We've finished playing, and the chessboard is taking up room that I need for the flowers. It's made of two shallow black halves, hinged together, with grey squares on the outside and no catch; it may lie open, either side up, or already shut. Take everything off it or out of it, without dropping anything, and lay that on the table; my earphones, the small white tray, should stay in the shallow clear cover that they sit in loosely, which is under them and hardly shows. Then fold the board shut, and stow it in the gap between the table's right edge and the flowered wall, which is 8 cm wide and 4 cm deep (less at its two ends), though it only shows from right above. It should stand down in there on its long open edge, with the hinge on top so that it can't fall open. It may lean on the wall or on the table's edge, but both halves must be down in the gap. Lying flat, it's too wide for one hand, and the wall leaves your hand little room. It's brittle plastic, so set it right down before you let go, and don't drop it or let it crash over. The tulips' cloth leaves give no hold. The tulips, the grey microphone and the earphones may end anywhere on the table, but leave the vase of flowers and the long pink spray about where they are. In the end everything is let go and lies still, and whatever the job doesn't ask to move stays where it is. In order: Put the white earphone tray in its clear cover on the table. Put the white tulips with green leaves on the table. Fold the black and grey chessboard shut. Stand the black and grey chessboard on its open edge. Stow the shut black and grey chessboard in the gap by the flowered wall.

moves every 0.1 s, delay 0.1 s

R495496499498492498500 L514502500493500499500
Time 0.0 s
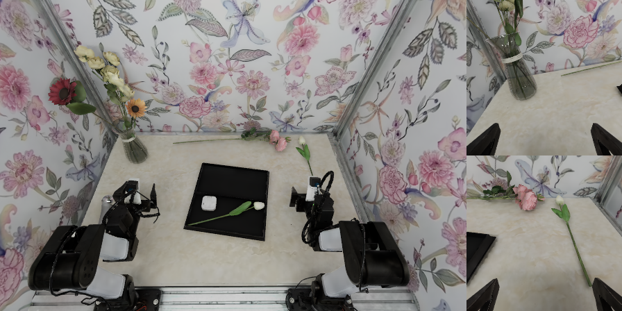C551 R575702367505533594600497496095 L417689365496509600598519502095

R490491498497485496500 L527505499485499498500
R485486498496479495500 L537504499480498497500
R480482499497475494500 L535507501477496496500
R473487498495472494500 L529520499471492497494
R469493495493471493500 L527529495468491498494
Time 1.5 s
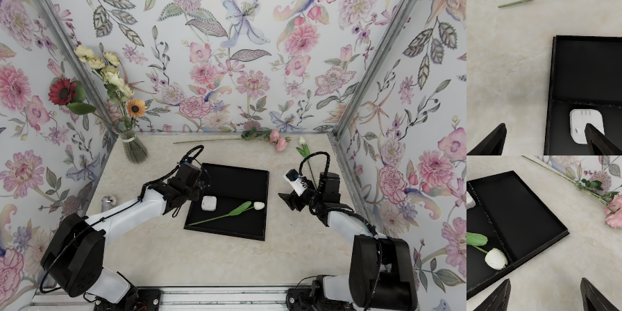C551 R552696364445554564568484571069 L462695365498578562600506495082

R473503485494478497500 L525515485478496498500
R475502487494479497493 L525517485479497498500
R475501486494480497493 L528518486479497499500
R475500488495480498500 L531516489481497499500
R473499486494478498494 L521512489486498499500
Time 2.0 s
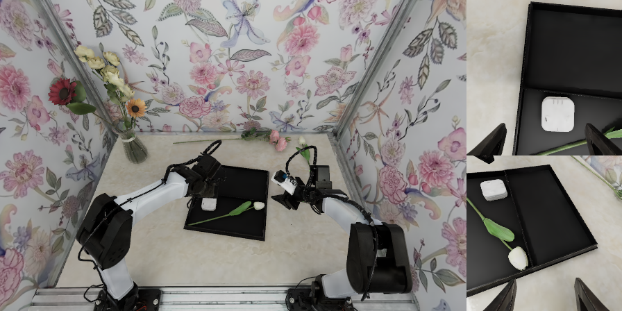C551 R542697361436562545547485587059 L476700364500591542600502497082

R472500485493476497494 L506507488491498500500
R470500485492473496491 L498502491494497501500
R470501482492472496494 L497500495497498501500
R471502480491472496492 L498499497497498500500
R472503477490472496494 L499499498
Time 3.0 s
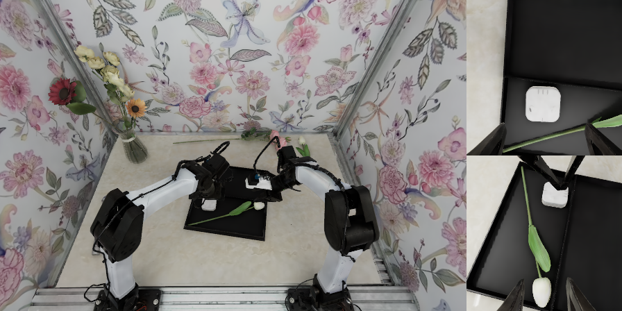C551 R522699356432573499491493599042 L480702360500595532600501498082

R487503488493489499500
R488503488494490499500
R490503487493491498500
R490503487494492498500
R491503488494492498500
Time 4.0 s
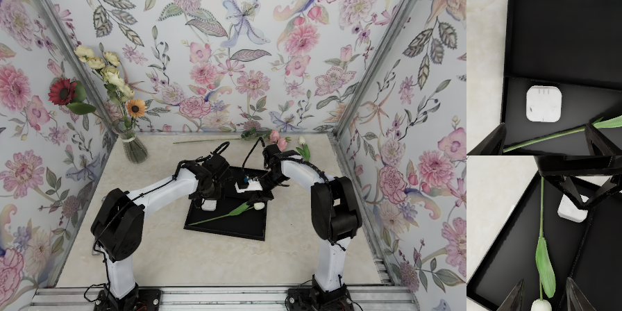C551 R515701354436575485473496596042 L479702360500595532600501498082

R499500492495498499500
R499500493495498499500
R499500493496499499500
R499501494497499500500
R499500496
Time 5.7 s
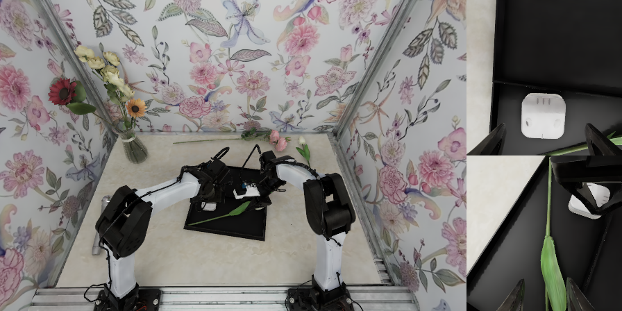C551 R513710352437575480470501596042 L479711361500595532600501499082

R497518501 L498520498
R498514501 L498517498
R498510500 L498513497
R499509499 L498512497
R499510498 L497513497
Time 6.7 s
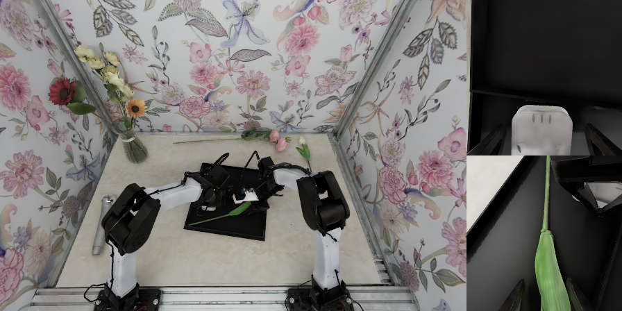C551 R513719353437575481470500596042 L480719362501594533600500499082

R499503498499501500495 L496507495499501502495
R499503497498501500495 L496507494499501502495
R499503497498501500492 L496506495499501502492
R499502497498501500492 L495506494498501502492
R500502498499501500492 L496505495499501502492
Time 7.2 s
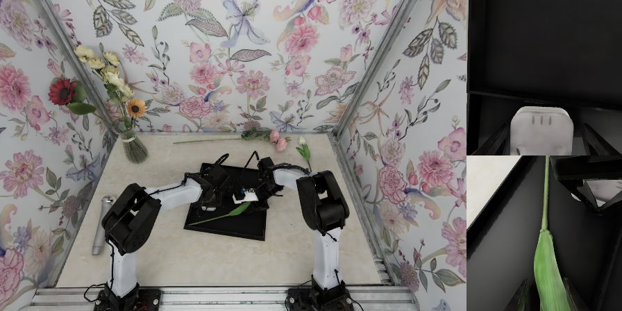C551 R513720353437575481471500596033 L480720362501594533600500499073

R500501499500501500492 L498503497499501502492
R500500500500500500492 L499501498500501501492
R499499500500500501492 L500500500500501501492
R499498501501500501492 L499500500500501501492
R499498501501500500492 L500500499500500501492
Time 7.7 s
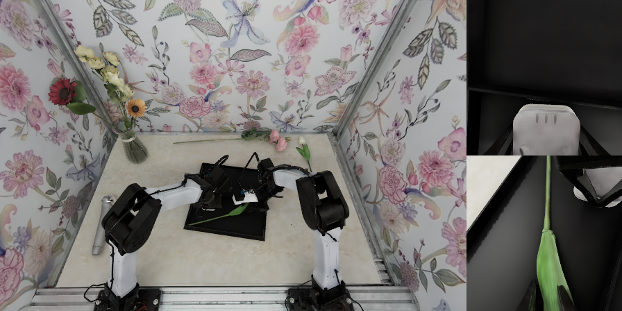C551 R513720352437575480472501596018 L479721361500595532600500498060

R500499501500500500493 L500500499500500501495
R500499500500500500494 L499500500500500501495
R500498501500500500495 L499500500500500501506
R500499501500500500495
R501499500500500500495
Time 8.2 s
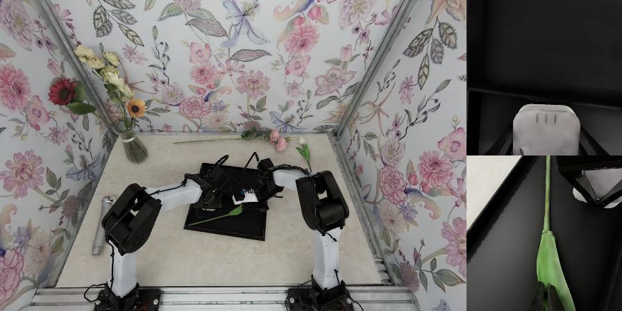C551 R513720352437575481472501596004 L479721361500595532600501498060

R501499500
R501499501
R501499501
R500499501
R500499501501500500506
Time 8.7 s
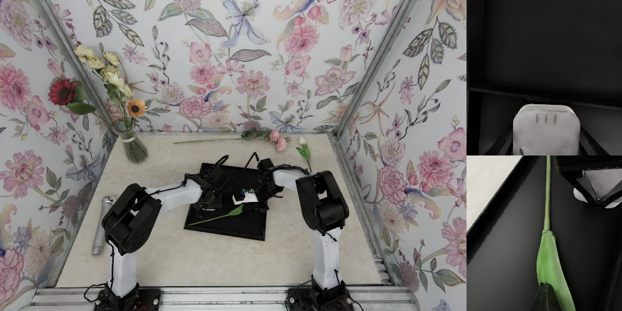C551 R513720352437575480472501596001 L479721361500595532600501498060

hold
hold
hold
hold
hold
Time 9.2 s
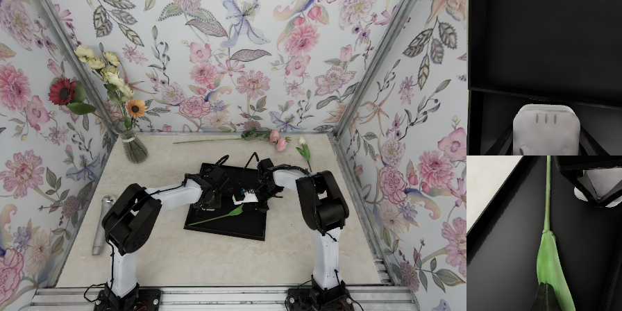C551 R513720352437575480472501596001 L479721361499595532600502498060

hold
hold
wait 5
R501483500 L500484500
R501466500 L500468500
R499455495 L498457505
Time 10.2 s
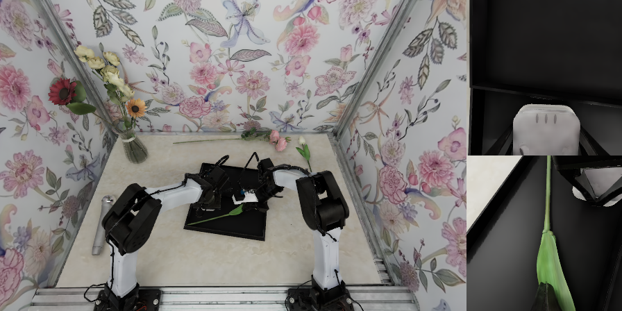C551 R513719352437575480472501596001 L478720360498595531600503498060

R497451490 L496449511502500497500
R499467488 L495458509503500496500
R499484489497501499500 L495467506503499496500
R500497493496501498500 L499477502503500496500
R500500496496501498500 L503480502503500496500
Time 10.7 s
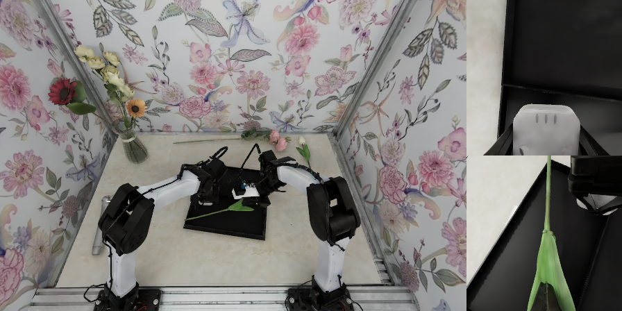C551 R512706350436575483472498596001 L476712362495596529600505498060

R500500496497501499500 L505480504504500495500
R500500497 L506480505505500494500
L506481506505500494500
L505485505504500495500
L504493504502500497500
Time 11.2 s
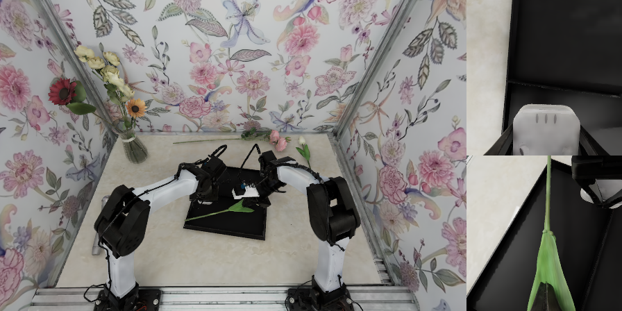C551 R512706350436575481473500596001 L476708362497595531600503498060

L502500503
L501502502
L500503501
L500503501
L500503500
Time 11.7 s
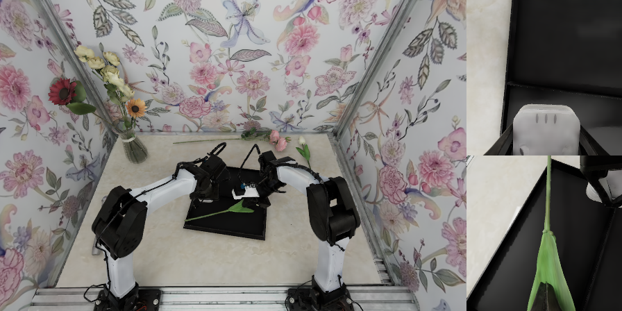C551 R512706349436575481473501596001 L477707363500595532600501498060

L500503500
L499503500
L499503500
L499503500
L500503500
L500502500
L500502500
L499503499
L499503499
L499503499
L499502499
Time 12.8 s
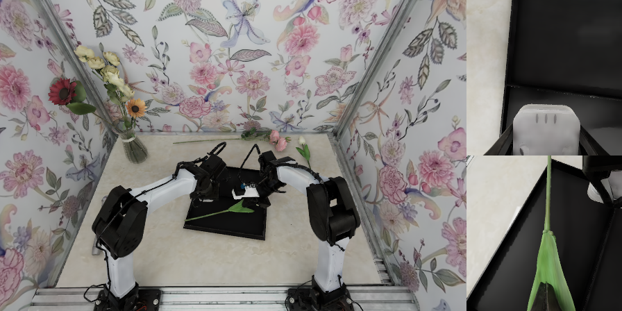C551 R512706349436575481473501596001 L477707363500595532600501498060

hold
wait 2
R496498486500503500500 L490498509
R493496472500506500500 L480496520
R491495463500508500500 L475494525
R490494462501509500500 L472495528
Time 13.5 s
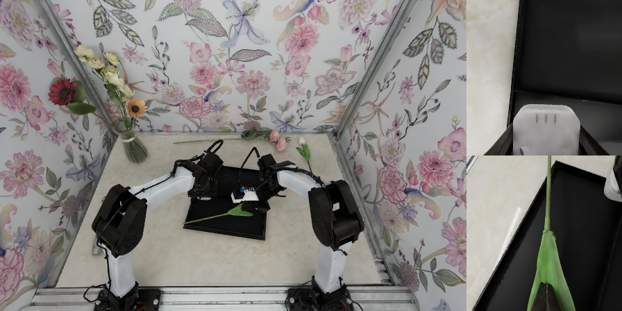C551 R511706343436575481475502597001 L474707367499595532600501500060

R490497466502511500500 L474498527
R490502464501512499500 L475500527499503500500
R493503477501511499500 L483501519499503500500
R492502479501511500500 L483501519499504500500
R492503477501512500500 L482500521499504500500
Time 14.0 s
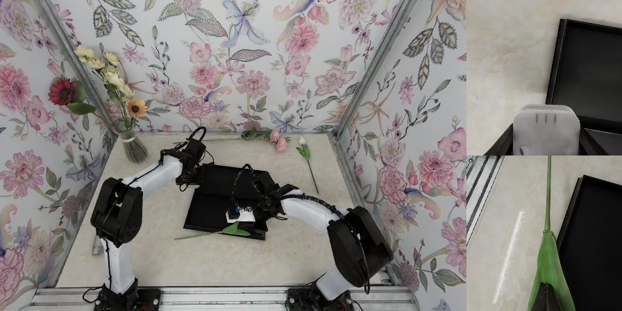C551 R507704326435575487483502598001 L462706379498595533600501501060

R491504466501513500500 L477499528499503499500
R493502476501510500500 L481500520
R493503484501512501500 L480500520
R492508487501512500500 L481501520499504500500
R493512478501512500500 L478500527499504499500
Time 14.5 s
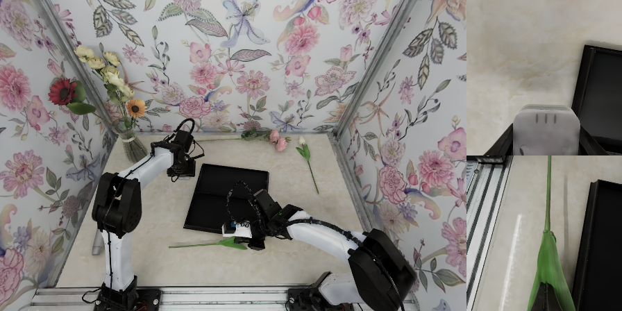C551 R504704314435575493492502600001 L452706389499595533600501501060

R494508485502510501500 L482501519
R495514494503509502500 L481504519
R495522498503508502500 L481508519498503500500
R496524497502505501500 L486508519499503500500
R496524499502504501500 L487517514
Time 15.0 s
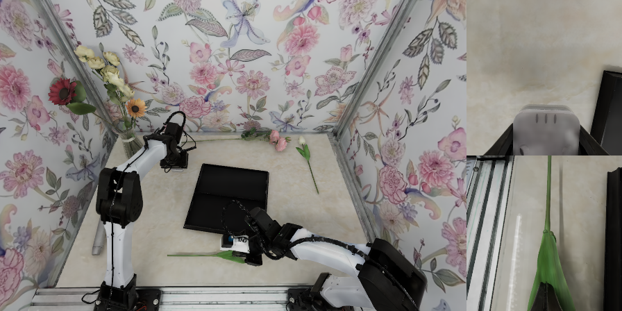C551 R503710305435576496498503600001 L443707399499594533600501500060

R495520505503504502500 L491522508
R495519505504503503500 L496522508
R496518505503502502500 L499522508
R496515505504502503500 L501519506
R497512505504502503500 L501517505
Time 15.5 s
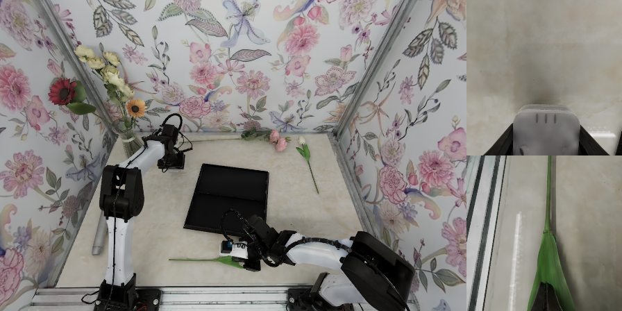C551 R502718304436577497500504600001 L439714402498595531600502499060

R498511504503501502500 L502517502
R498507504503501502500 L502517501
R499505504503501501500 L501517499
R499503503503501501500 L501517499
R500504502 L501517499
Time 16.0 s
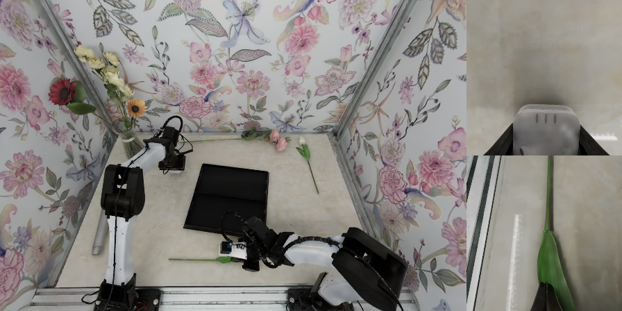C551 R501720305435576498500502600001 L439718404498595532600502498060

R500504502 L501515499
R501504502 L502512499
R501504502 L502510498
R501503501 L502508498
L502508497
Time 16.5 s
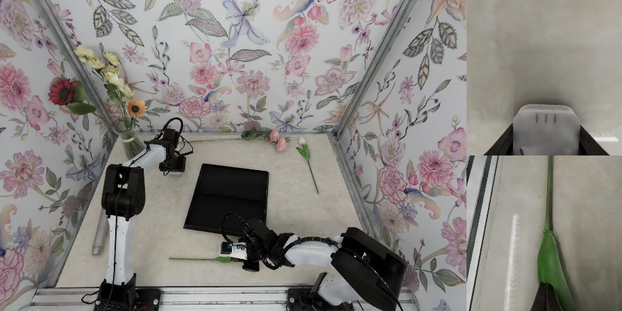C551 R501720305435576500501501600001 L439720404499595533600502498060

L502508497
L501508497
L501506498
L501504499
hold
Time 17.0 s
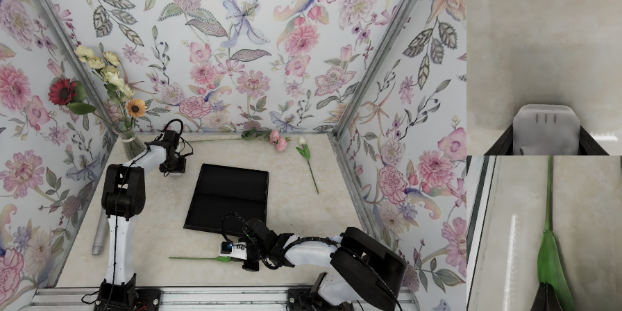C551 R501721305434575501501500600001 L439722403499595532600501498060

hold
hold
hold
R501500499499500500528 L500500499499500500521
R501499499499500500528 L500499499499500500521
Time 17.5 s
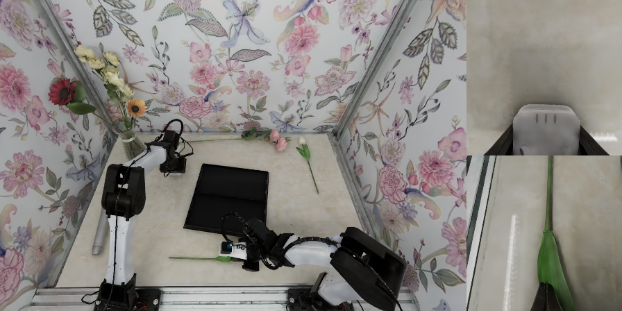C551 R501721305434575501501500600007 L439722403500595532600501498063

R500499499499500500516 L500499499499500500512
hold
R501488499 L500488499
R500476499 L500476499
R499465500 L501465499
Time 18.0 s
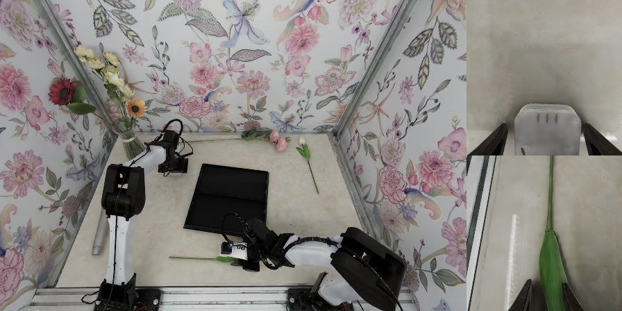C551 R502720305435576500501501600028 L439722403500595531600501498079

R496457503 L501457502
R499461506497507498500 L502457497497495496500
R505466508493514494500 L503457493492490492500
R507475510492517493500 L503464490491486490500
R509481510493516493500 L502477486489483490500
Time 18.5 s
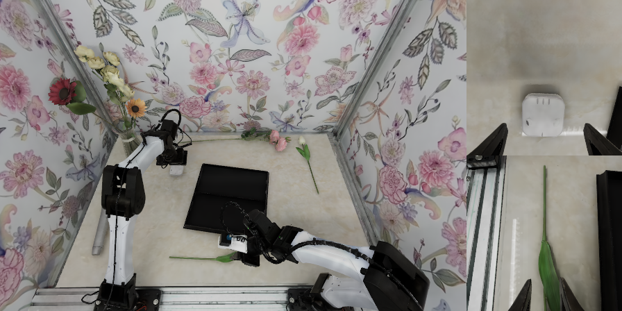C551 R501706307435576503508503600028 L440708405502595530600497501079

R509485510494515493500 L501491480486482491500
R508484512494515494500 L502495481486482492500
R507482516496515495500 L503491483488482492500
R507483519496514496500 L504486484489482492500
R509485520497514496500 L504484484490481491500
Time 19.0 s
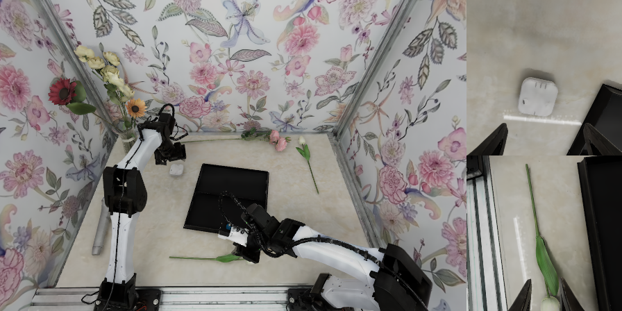C551 R503702309442581506524510597028 L441704401508598519597488521079

R510487522496515495500 L504485484491481491500
R510490523496514495500 L503489484490481491500
R510492525496514495500 L503491486490482492500
R511493525496514495500 L503490490492482491500
R511493525496514495500 L503492489491482491500
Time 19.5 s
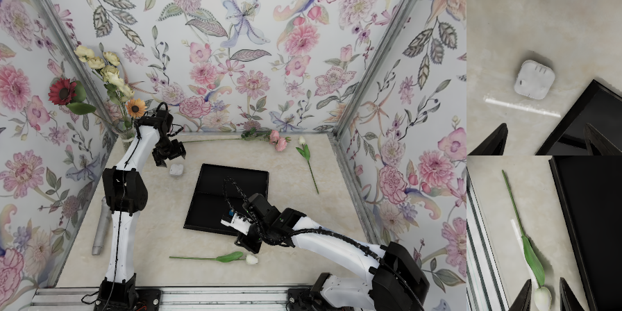C551 R506699316448585509540515590028 L442700398514598512589482541079

R512493527497513495500 L503493489491481491500
R513494528497513495500 L503493491491481491500
R513495529497513495500 L503493491492482491500
R513495529497513495500 L504493492492482491500
R516495535496516494500 L504493491490482489500
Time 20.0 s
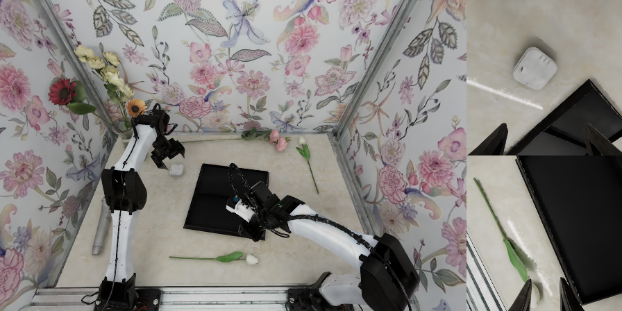C551 R511698325455588512555517582028 L443699396522597508577478559079

R519495541494519493500 L505492489489482486500
R517495535495516494500 L504492490490485488500
R518496535495516493500 L505492489490485487500
R520497534494517493500 L507492488489485486500
R518497531495515494500 L507493489490487488500
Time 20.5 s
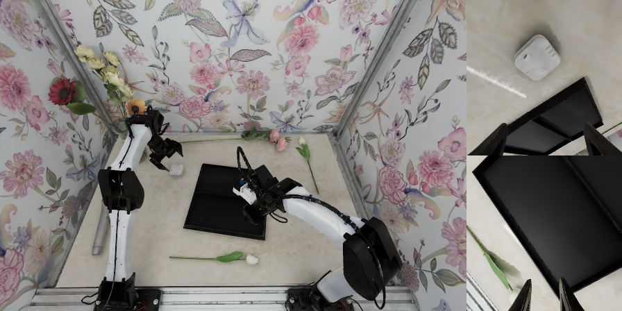C551 R516698338463592513571519568028 L443698395534594504562474574079

R520497534494517493500 L507492488489487487500
R521497535493518492500 L507490487489486486500
R518497532495516493500 L507491487490487487500
R521498532494517492500 L507488488490486487500
R524499531492518491500 L508478491493485486500
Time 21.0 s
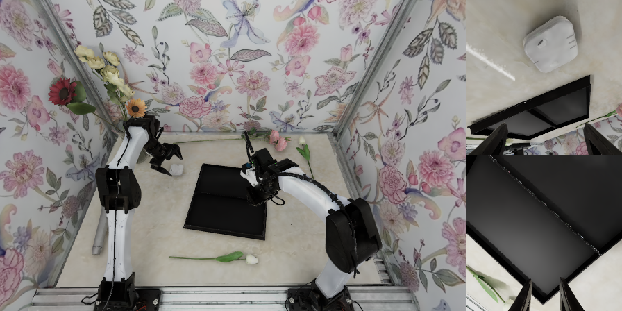C551 R521698352472595513585518550028 L444701392547588497546478586079

R521498530494516493500 L508472494496487487500
R523499531493518492505 L508469492495490486500
R525500530491519491505 L508468492495492485500
R520499526493516492500 L508471491495495487500
R523503525492518491500 L508473488493491486500
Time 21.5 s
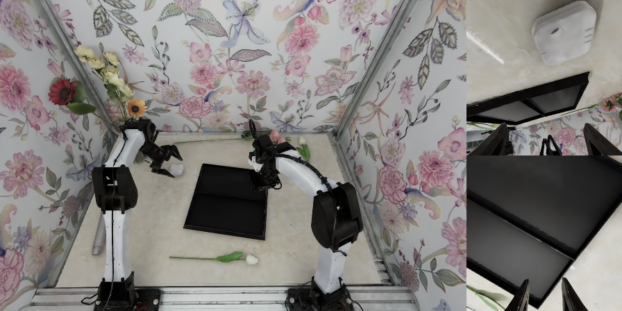C551 R526698366481598510594515530033 L445700391559580497532480592079

R525505522490520490500 L509475486490487485500
R526509531490522490500 L509476485488488484500
R529516532489522490500 L509471489490490484500
R527517523490519491500 L508469493494493486500
R524518516490517491500 L509472490492492487496
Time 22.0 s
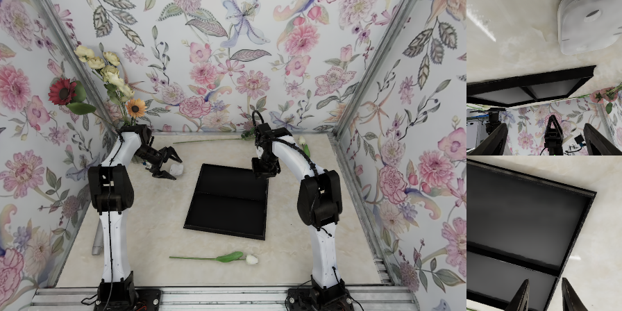C551 R532701380490599505599510506033 L447699388571570495520487597079

R521516510491515491500 L508475488491491487500
R518514510492514492500 L508476488491491488500
R518514507493512493500 L506473492494491490500
R517510503494509494500 L505470496497493492500
R515506499495506495500 L506469494495494490500
